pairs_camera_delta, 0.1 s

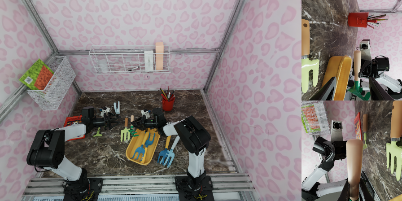R -111 150 860, -98 7 21, 19 72 66, 16. L -213 127 875, 91 -7 40, 22 -74 -64, 52. Camera 873, -2 -66 -75

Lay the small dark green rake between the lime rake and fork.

R: position x=-18 y=-26 z=-18 rotation rx=+4.4 ry=-5.3 rz=+4.6 grip=-16 | L: position x=+31 y=-30 z=-13 rotation rx=+5.2 ry=+8.6 rz=-3.1 grip=+1
